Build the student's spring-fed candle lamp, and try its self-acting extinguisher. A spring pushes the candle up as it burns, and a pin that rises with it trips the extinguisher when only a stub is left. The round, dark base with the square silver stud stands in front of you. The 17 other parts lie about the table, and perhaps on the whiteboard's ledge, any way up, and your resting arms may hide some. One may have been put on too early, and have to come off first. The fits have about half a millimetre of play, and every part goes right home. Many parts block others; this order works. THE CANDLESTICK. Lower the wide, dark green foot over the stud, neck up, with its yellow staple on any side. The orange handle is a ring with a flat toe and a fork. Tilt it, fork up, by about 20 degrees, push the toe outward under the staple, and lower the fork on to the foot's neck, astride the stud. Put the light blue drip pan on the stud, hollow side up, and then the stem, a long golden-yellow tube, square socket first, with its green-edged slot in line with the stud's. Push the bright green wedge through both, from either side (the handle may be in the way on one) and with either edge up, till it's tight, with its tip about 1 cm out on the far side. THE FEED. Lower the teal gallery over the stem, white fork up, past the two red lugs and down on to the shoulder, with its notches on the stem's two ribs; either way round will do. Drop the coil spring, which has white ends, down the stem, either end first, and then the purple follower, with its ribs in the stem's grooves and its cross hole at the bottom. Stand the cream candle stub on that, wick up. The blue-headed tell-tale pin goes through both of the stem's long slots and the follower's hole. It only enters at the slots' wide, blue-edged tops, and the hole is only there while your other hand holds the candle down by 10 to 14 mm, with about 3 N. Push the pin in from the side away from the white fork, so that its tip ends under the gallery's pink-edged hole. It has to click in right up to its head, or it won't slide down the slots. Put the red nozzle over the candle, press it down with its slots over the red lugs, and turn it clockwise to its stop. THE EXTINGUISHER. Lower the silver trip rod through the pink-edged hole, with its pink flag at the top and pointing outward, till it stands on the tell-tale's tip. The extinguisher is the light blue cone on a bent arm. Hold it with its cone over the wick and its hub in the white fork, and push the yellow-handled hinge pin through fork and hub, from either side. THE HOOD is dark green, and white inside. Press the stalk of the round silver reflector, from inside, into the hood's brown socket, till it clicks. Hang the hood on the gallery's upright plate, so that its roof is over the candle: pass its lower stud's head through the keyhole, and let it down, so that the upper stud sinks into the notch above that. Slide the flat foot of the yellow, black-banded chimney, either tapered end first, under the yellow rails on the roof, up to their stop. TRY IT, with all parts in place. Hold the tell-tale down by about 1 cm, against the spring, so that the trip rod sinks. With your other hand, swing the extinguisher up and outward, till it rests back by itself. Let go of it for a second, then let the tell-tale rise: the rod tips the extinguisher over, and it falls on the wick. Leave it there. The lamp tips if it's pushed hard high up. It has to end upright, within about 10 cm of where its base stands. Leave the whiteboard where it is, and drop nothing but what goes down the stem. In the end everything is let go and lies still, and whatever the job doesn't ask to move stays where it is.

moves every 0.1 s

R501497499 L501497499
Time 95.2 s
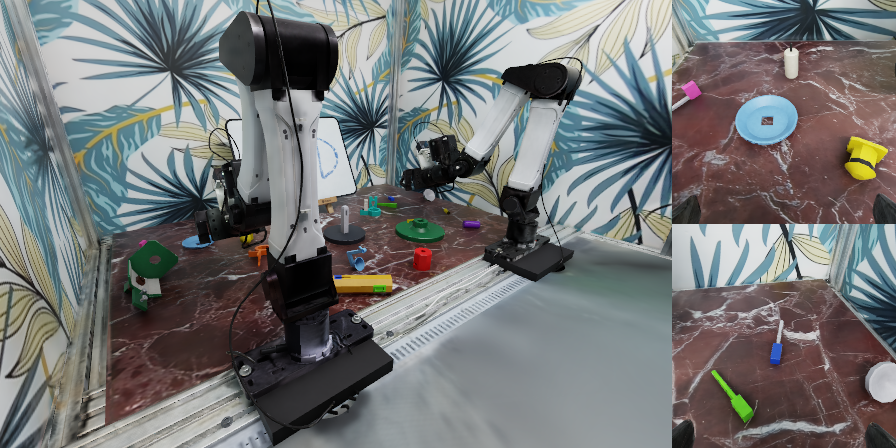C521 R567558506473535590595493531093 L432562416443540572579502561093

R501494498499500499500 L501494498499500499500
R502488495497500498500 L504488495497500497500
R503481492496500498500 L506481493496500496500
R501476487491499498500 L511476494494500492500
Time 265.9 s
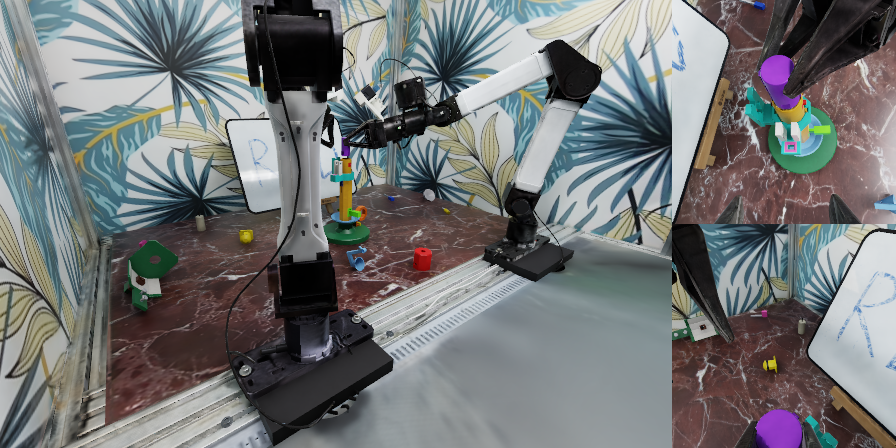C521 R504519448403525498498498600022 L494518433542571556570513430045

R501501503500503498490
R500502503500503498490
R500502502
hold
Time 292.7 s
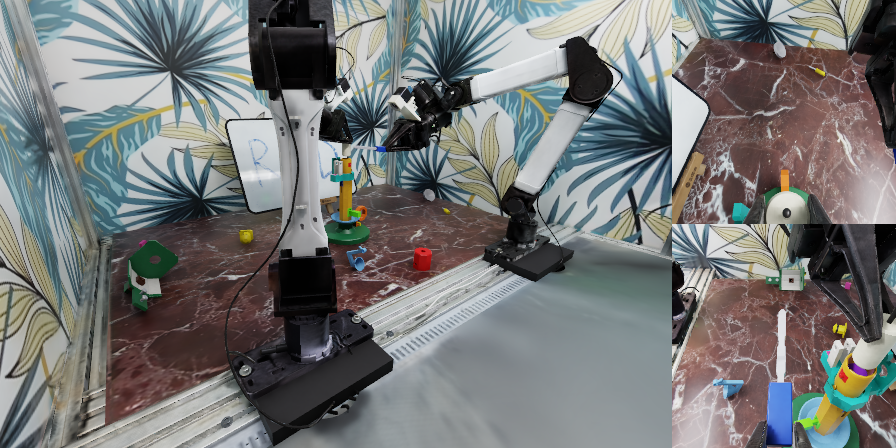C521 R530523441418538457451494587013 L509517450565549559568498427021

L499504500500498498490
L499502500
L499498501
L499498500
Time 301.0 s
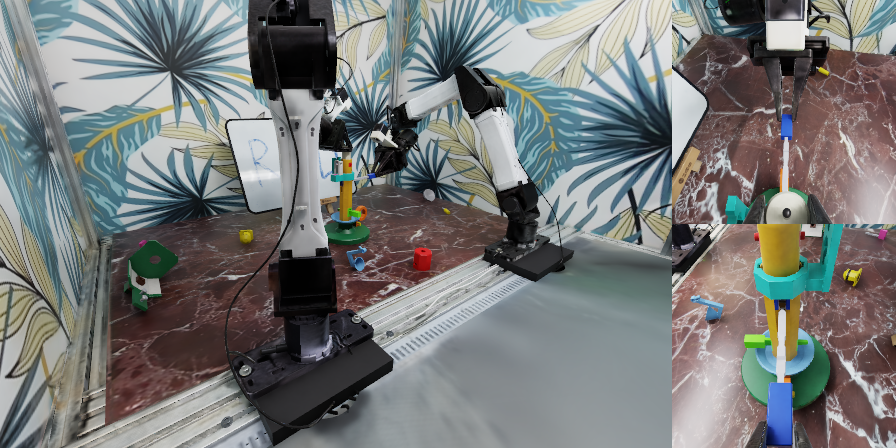C521 R528545470438548439430501572013 L509522450564547561570496429021

L500509500
L501512499
L501512499
L500512498
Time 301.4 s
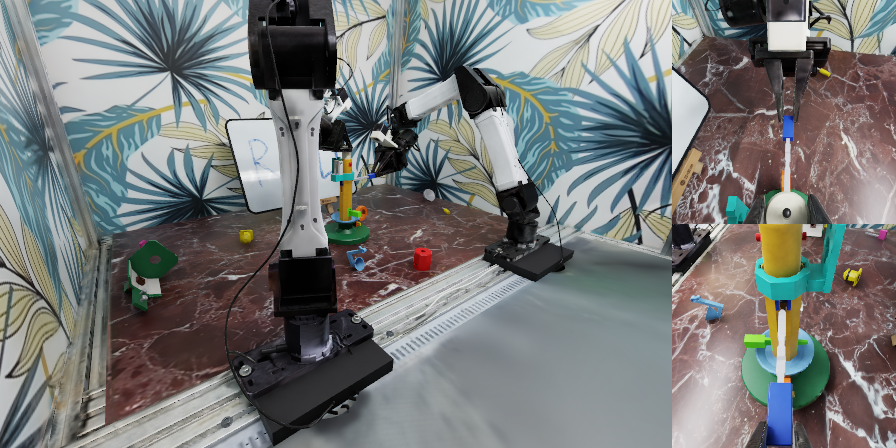C521 R528545470438548439430501572013 L508522450564546561570497429021

L500511498
L500511498
L501511498
L500511498
L500510498
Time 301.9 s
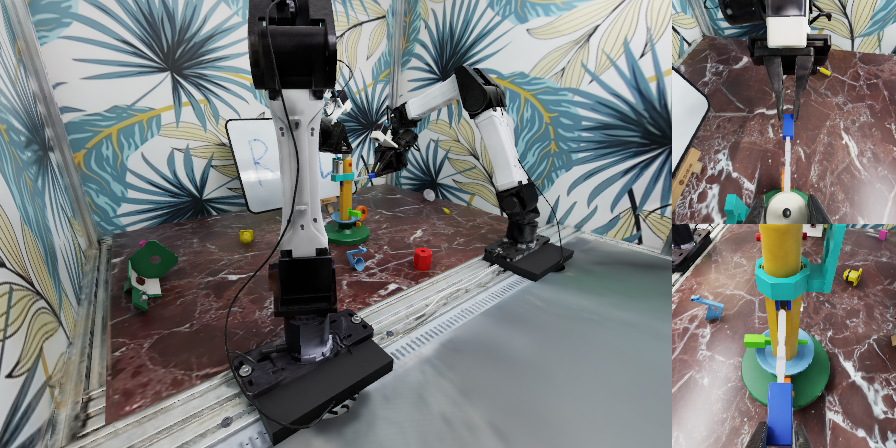C521 R528545470438548439430501572013 L509524450564546561570497429021

L500507498
L500505498
L500504498
L500503498
L500503498
L500503498
L500503498
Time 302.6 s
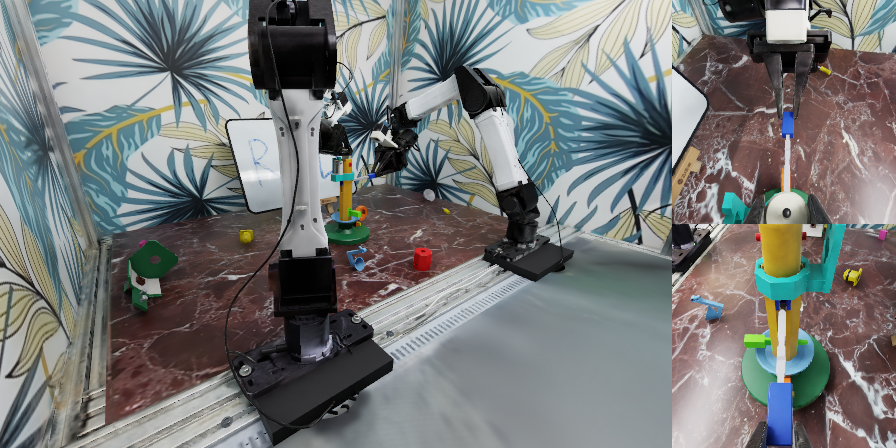C521 R528545470438548439430501572013 L509525450564546561570497429021

L500502499
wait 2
L500502499
L500503499
L500503499
L499503499
L499503499
L500503499
L501503499
L500503499
L500501500
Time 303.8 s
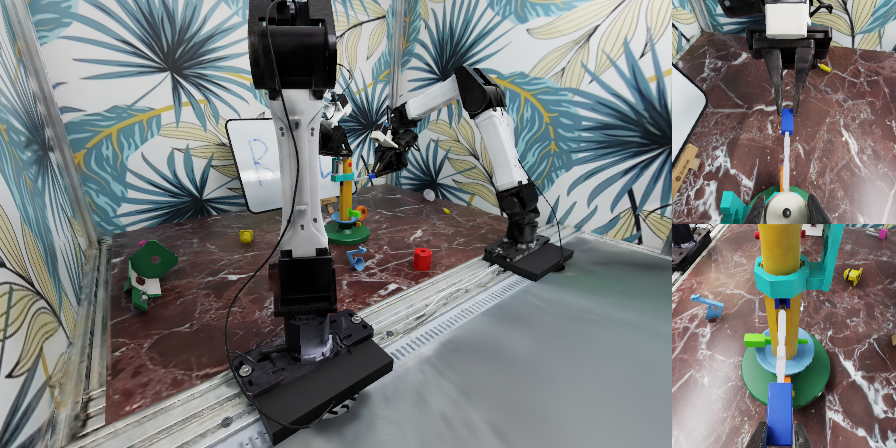C521 R528545470438549439430501572013 L508525450564547561570496429021

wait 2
R497500498
R495501496
R495501496
R496501496
R498500498
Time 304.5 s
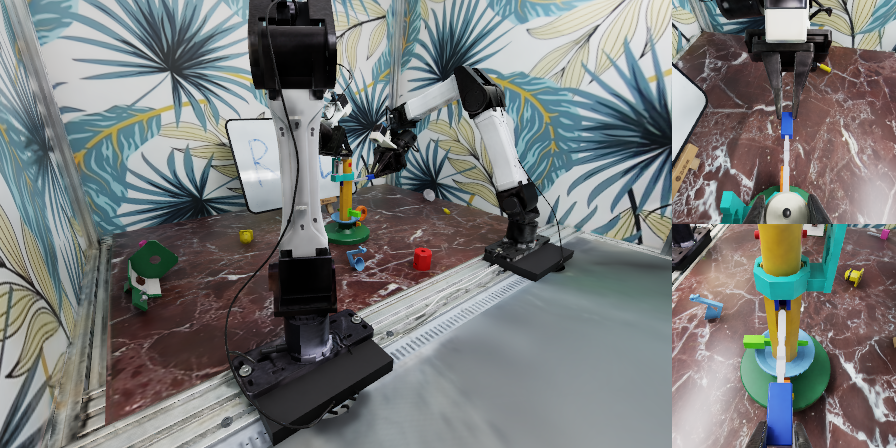C521 R527546469438549438430501571013 L508525450564547561570496429021

R499499499
R499499498
R499499498
R499498499
R499497499
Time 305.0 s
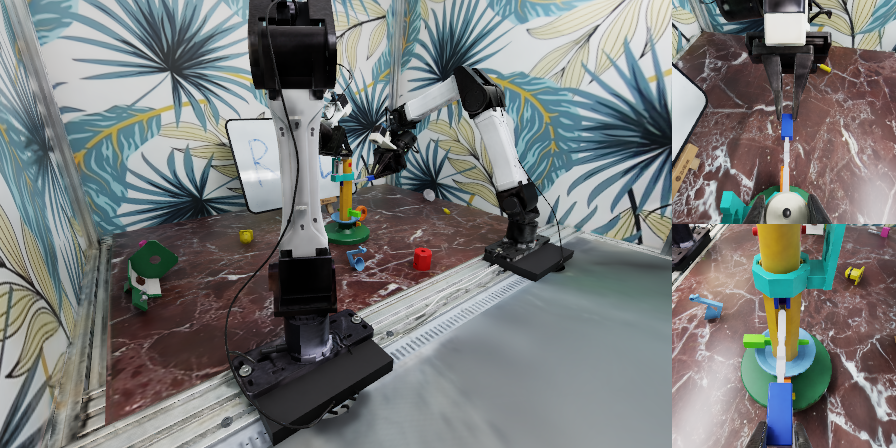C521 R527547469438549438430502572013 L508525450564547561570496429021

R499497499
R499497499
R499497500
R500496500
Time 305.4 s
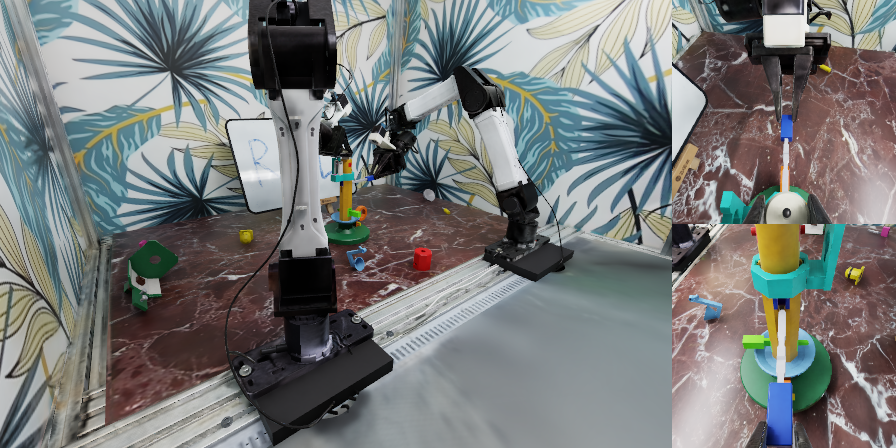C521 R527547469438549438430502572013 L508525450564547561570496429021

R500496500
R500496500
R500497500
R500498500
hold
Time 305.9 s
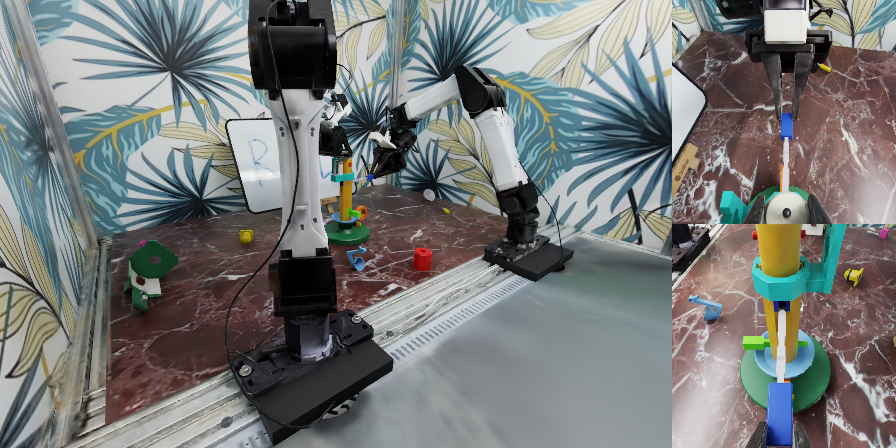C521 R527546469438549439430501572013 L508526450564547561570496429021

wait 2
R500499500500499501490
R499498500
R499498499
R498498498
R497499497
R496499497
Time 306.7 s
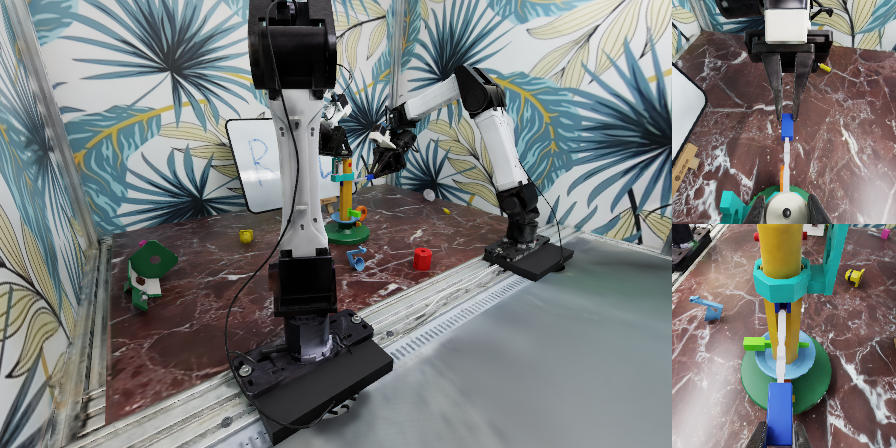C521 R526546468438549438430501571013 L508526450564547561570496429021

R496498497
R496498498
R495498497
R494499497
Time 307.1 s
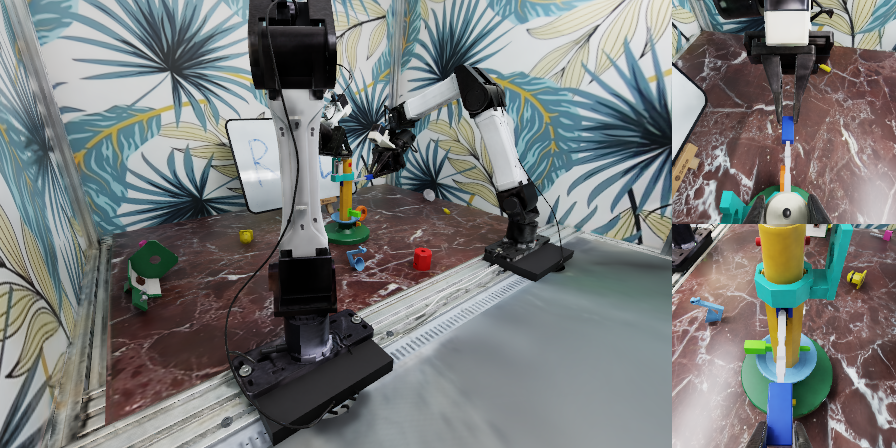C521 R525545467439549438429501571013 L508526450564547561570496429021

R494499495
R494500494498500501490
R496501496
R497501496
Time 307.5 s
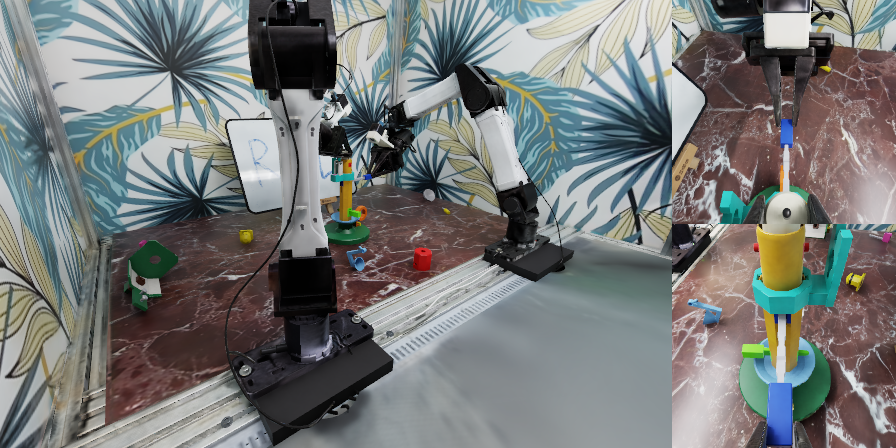C521 R524545467438549438429500571013 L508526450564547561570496429021

R497501497
R497501497
R497500497
R497500497
R498500497
R498501497
R498500498
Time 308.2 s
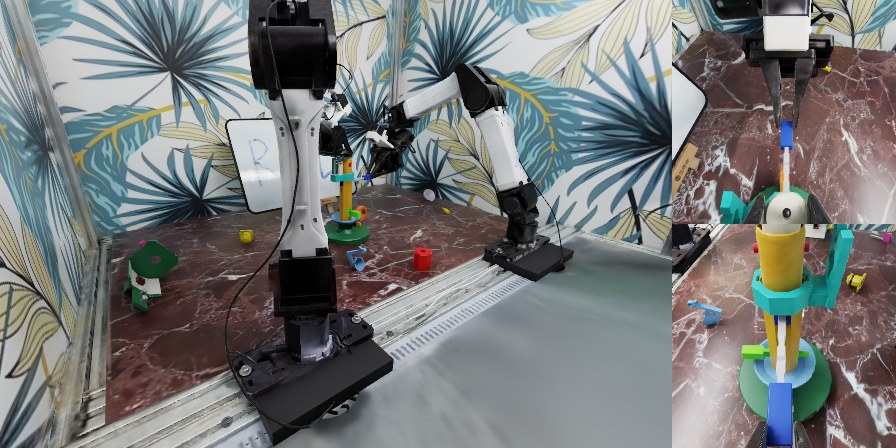C521 R524545466438549438429500571013 L508526450564547561570496429022

R499500498
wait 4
R498499497
R495499496
R494499494
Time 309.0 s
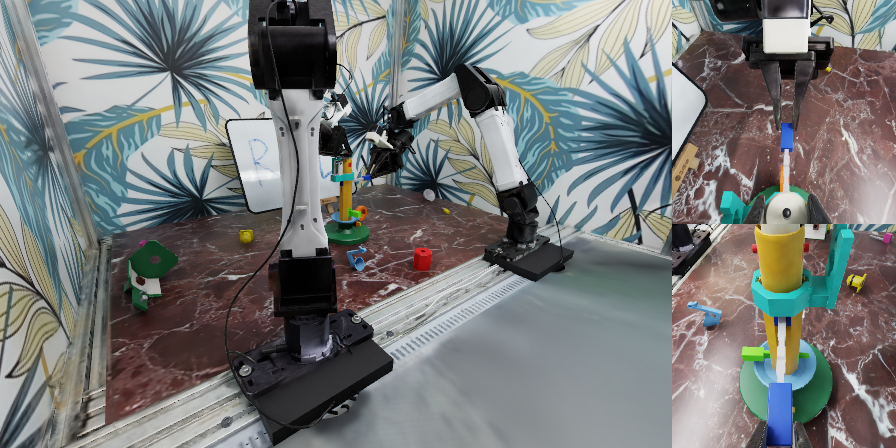C521 R524546466438548438429501571013 L508526450564547561570496429022

R493498494
R492498493
R493497493
R494497494
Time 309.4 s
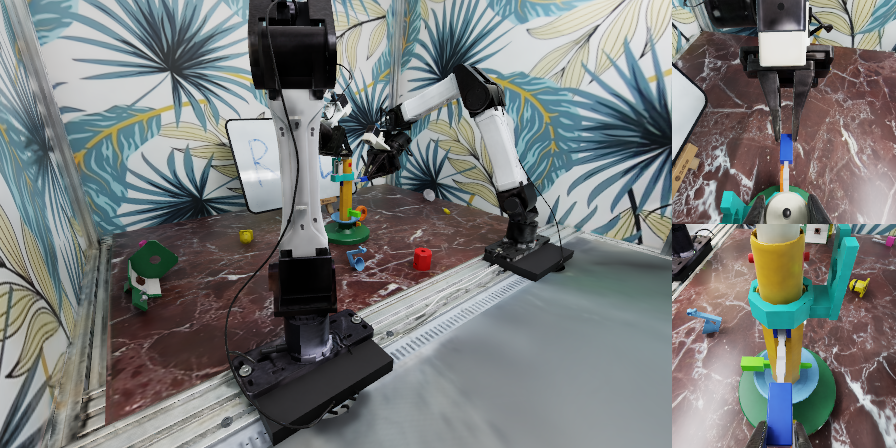C521 R521546463438547437429502571013 L508526450564547561570496429022

R494496495
R494496495503500501490
R493495494504500501490
R491495492504499501490
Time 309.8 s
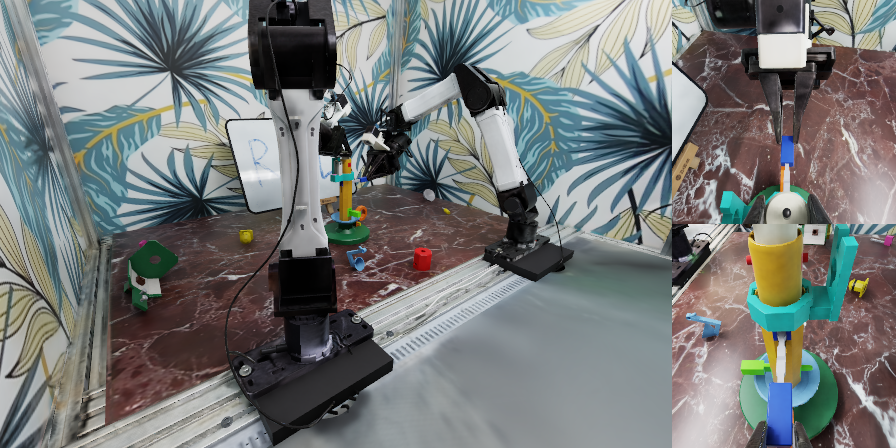C521 R521546463438546437431504572013 L508526450564547561570496429022

R489495491504499501490
R488495490504498502490
R500500500500500500490
hold
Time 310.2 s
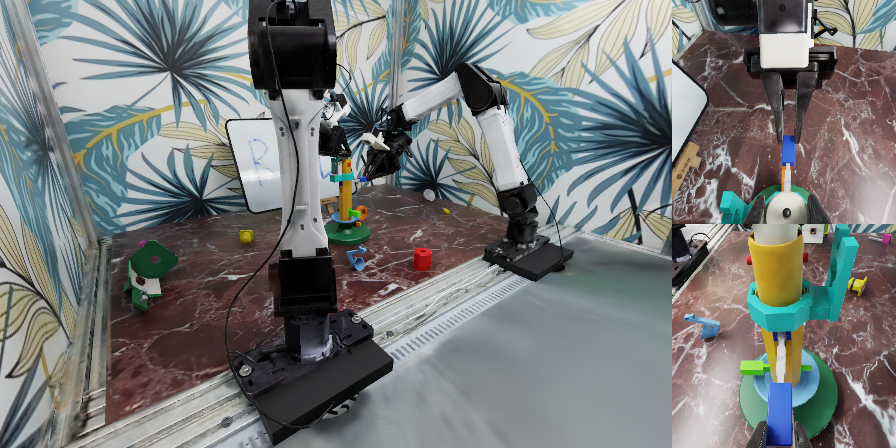C521 R521546463437547438431504573013 L508526450564547561571496429022

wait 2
R497498497501499500509
R495497495
R495497495
R493495494502498501500
R491494492503498501500
R491494492503498501500
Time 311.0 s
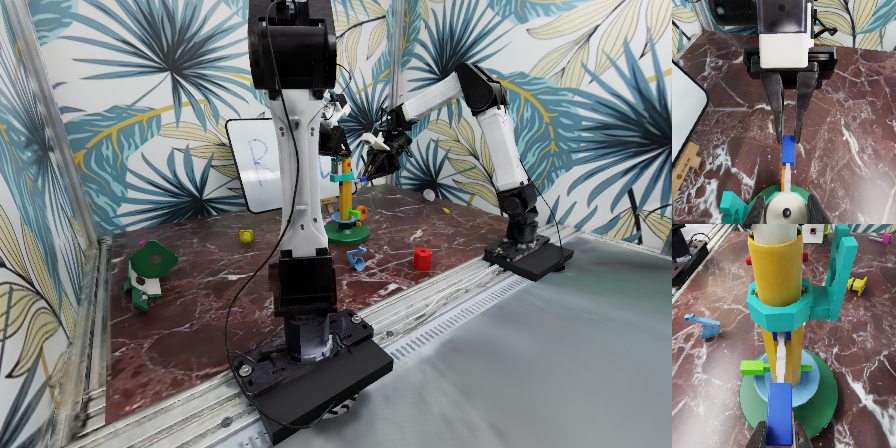C521 R521546463437547438432505573014 L508526450564547561571496429022

R489493490503498501500
R487494488504498502500
R487494488504497502500
R486494486504497502500
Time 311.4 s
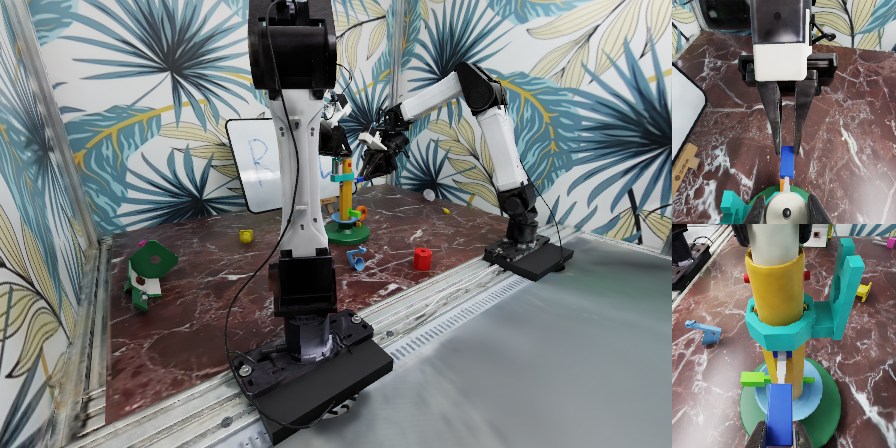C521 R518546460438546436430504571014 L508526450564547561570496429022

R490495492504499501500
R496496497503501500500
R497497497504501500500
R497497497504501500500
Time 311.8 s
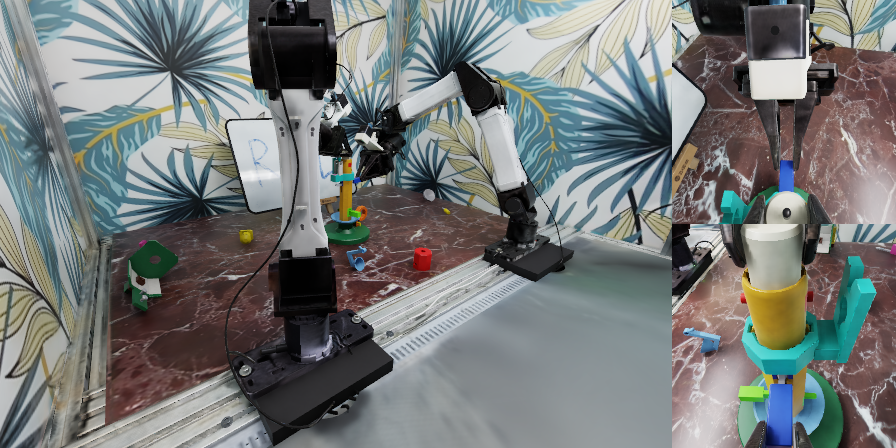C521 R515546458438545436429504571014 L508525450564547561570496429022

R497496497505501499500
R499496498504501499500
R501496500505501499500
R502497502505501499500
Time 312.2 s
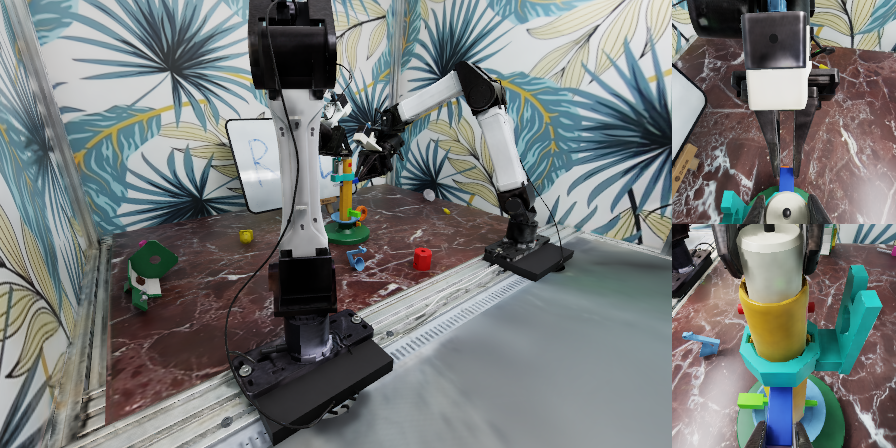C521 R514546456438545435429504571014 L508525450564547561570496429022

R502497502505501499500
R503497502505501499500
R503497502505501499500
R502497502504500500500
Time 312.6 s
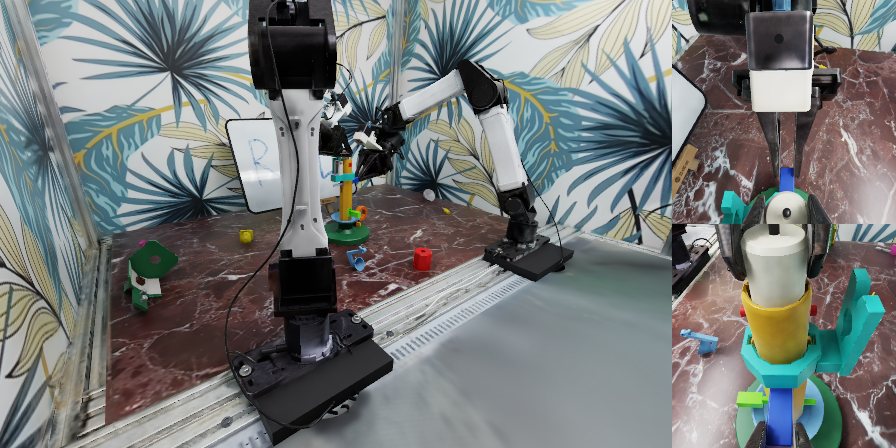C521 R514545456438547437429503571014 L509525450564546561570496429022

R502498502
R502499502
R502499502
R502499502
R502499502
R501499501
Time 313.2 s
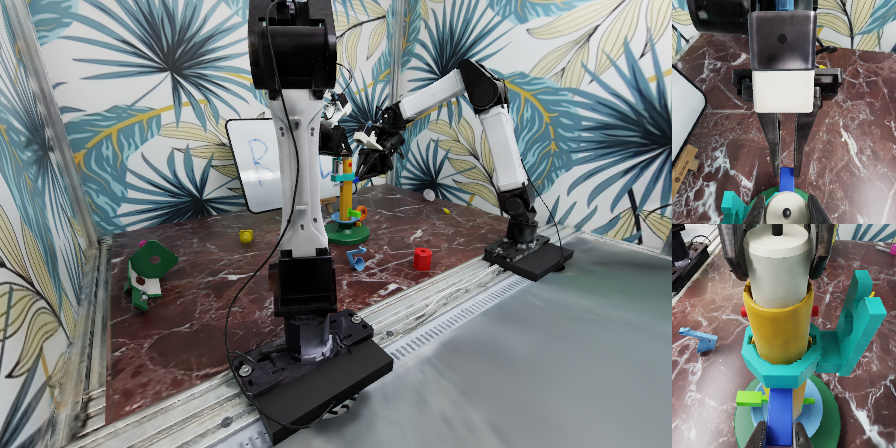C521 R514545456438547437429501571014 L509525450564546561570496429022

R501499501
R500499500
R499499498
R497499497
R497499497
R496499496
R494499495
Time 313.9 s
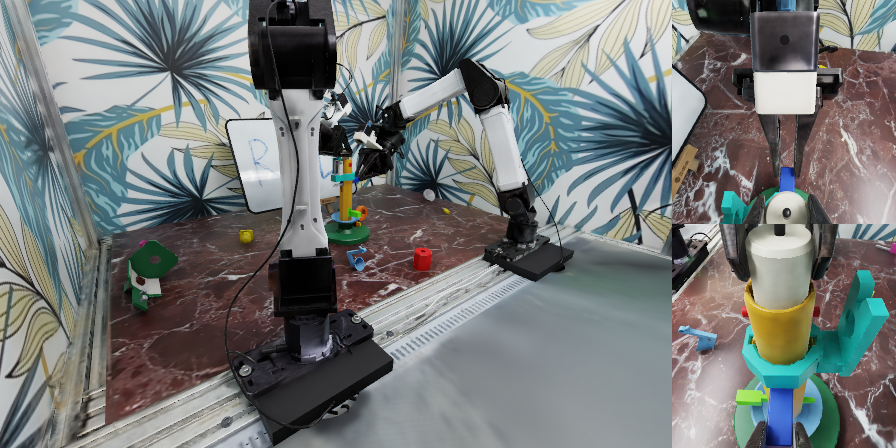C521 R514545456439548438429501571014 L509525450564546561570496429022

R493499494
R492499493
R491499493
R491499493
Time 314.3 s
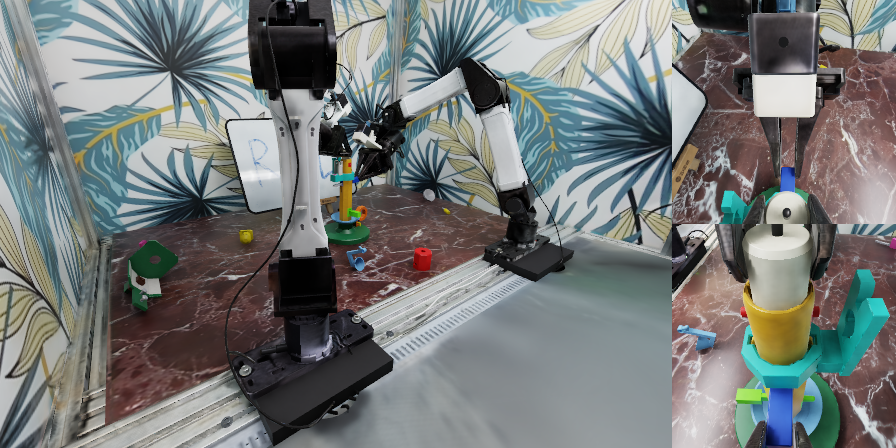C521 R514545456439550439430502571014 L508525450564547561570496429022

R491499492
R490499491
R490499491
R500500500500500500500
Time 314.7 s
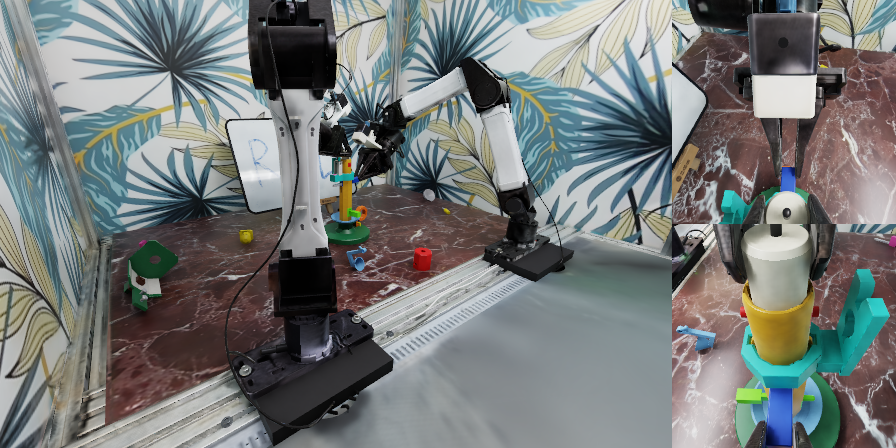C521 R514545456439550439431502572014 L508525450564547561570496429022

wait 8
R498500498
R497500497
R496500496
R495500495
R494500494
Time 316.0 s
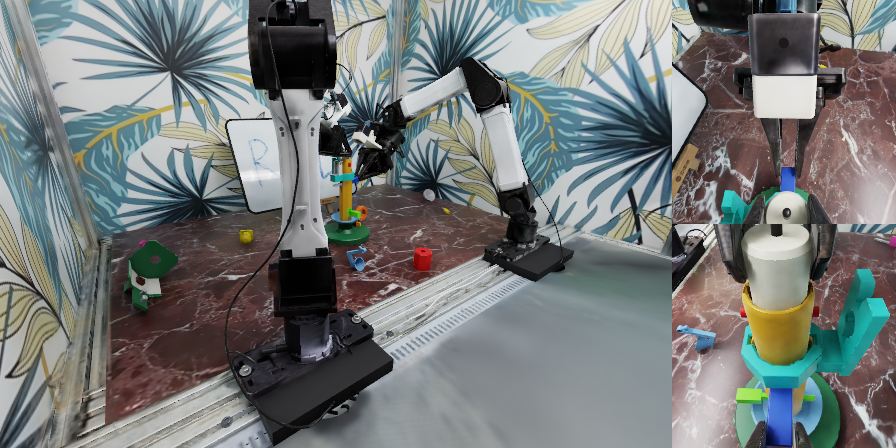C521 R514545456439551439430502572014 L508525450564547561570496429022

R493500493
R492500493
R491500492
R490500491
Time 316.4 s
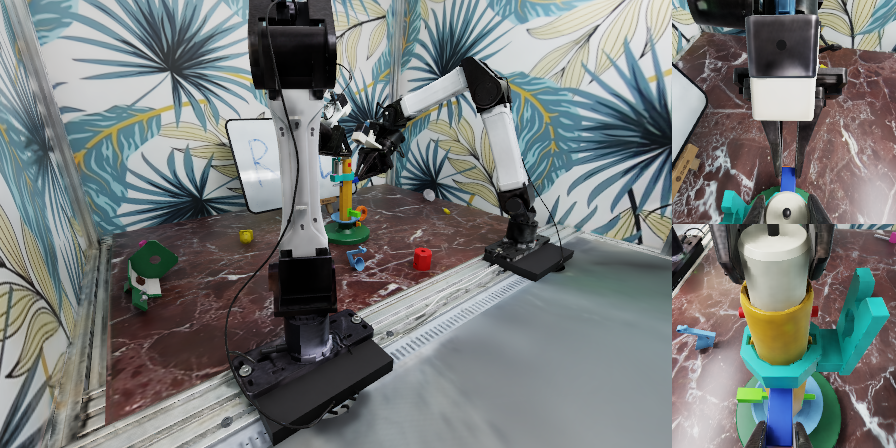C521 R514545456439551440431503572014 L508525450564547561570496429022

R489500491
R489500491
R489499490499499503500
R488499490500498503500
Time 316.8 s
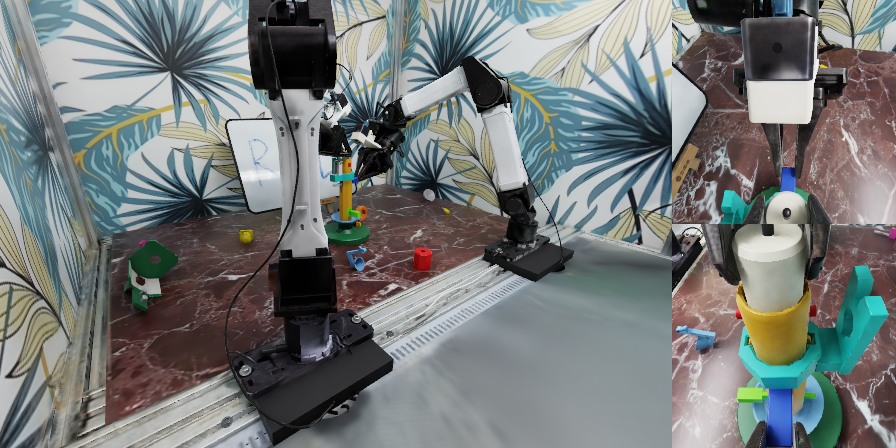C521 R514545456439552440432504573014 L508525450564547561570496429022

R488499490500498503500
R488499490500498504500
R487499489500498504500
R487499489500498504500
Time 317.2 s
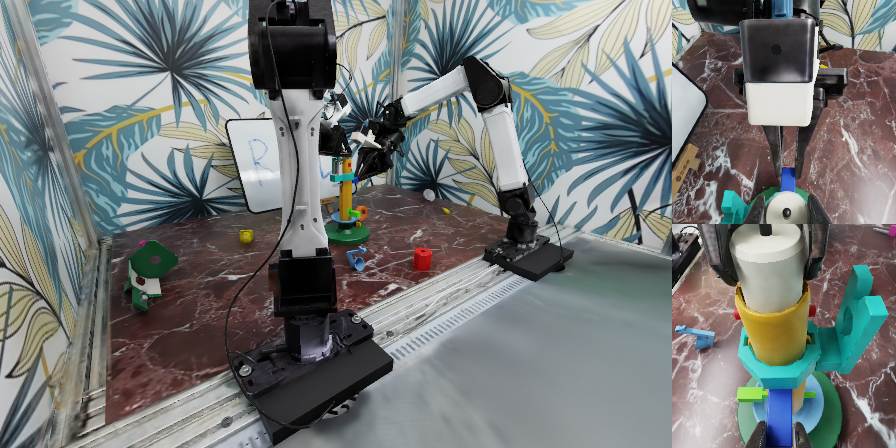C521 R514545456439553441433505574014 L508525450564547561570496429022

R500500500500500500500
hold
hold
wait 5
R499500499500500500540 L500500500500500500514
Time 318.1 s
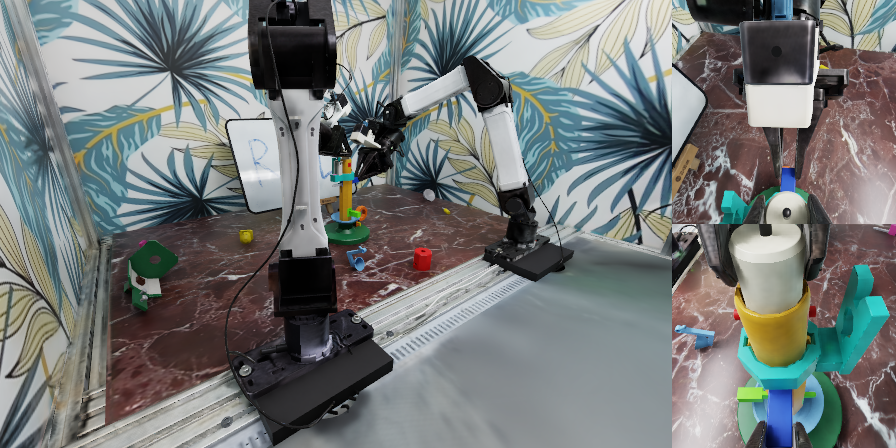C521 R515545456440553441432505574022 L508525450564547561570496429022

R499500499500500500540 L500500500500500500512
R500499504501500501527 L498499498500500500510
R501498508502500501506 L497493497
R506495513 L494485494504501499500
